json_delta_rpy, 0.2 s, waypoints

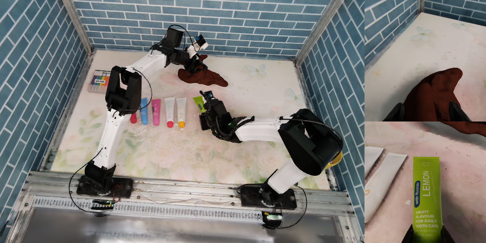R 317 -69 60, 70 24 -67, 34 -94 2, 26. L 538 -44 143, 27 -84 -48, -94 -34 6, 49. Camera -180 18 830, 51 2 -86, 6 -100 2

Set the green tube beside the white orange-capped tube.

{"right": {"position": {"x": -7.0, "y": 35.3, "z": -8.9}, "rotation": {"roll": 2.0, "pitch": -4.2, "yaw": -13.8}, "grip": 0.11}, "left": {"position": {"x": 3.4, "y": 10.9, "z": -13.3}, "rotation": {"roll": -1.5, "pitch": -3.1, "yaw": 0.1}, "grip": 0.34}}
